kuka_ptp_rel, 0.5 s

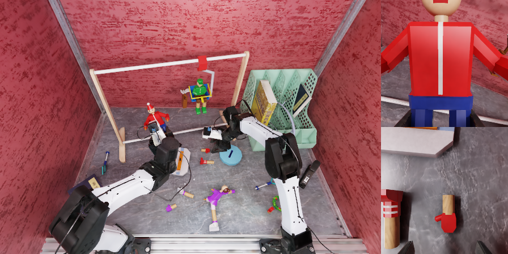R joints 19 134 109 -52 -32 -66, 442 -56 53, 0 55 -83, 100 -2 -1, 56. L joints -35 80 43 22 -48 -28, 386 178 241, 96 21 -17, 25 -93 28, 50. Camera -119 73 890, 63 -1 -77, 0 -100 2

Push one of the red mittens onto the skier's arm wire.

R: PTP_REL {A1 1.70, A2 1.94, A3 -1.08, A4 3.98, A5 0.86, A6 1.67}
R: GRIP(56.9)
L: PTP_REL {A1 -0.01, A2 -0.04, A3 -0.06, A4 0.00, A5 0.00, A6 -0.01}
L: GRIP(8.4)
